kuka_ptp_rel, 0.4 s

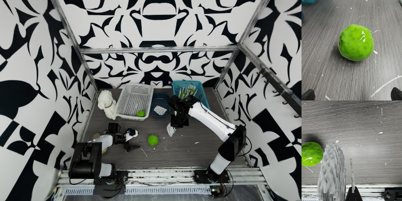R joints 39 99 96 -86 -3 44, 243 -97 186, -1 7 -100, -8 -99 -7, 2. L joints 0 81 25 -13 61 67, 212 155 60, 15 -87 -46, -98 -17 1, 91. Camera -127 63 907, 63 0 -78, -1 -100 0

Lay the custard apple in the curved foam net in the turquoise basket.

R: PTP_REL {A1 0.28, A2 -0.02, A3 -0.09, A4 0.04, A5 0.30, A6 0.42}
R: GRIP(0.0)
L: PTP_REL {A1 -0.30, A2 6.30, A3 -2.06, A4 10.46, A5 3.75, A6 -1.38}
L: GRIP(91.6)
